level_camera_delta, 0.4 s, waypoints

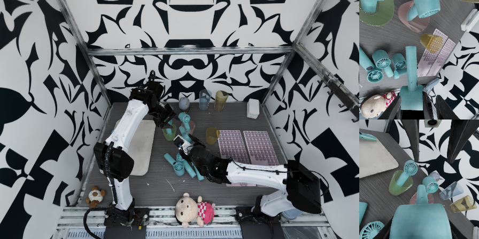R 34 670 407, -37 30 88, 65 -59 47, 53. L -23 621 474, 60 80 8, 71 -57 42, 45. Camera 887, 0 78 62, 100 0 0

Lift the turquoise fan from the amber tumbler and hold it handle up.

R496473504505502510488 L502502496497499500499
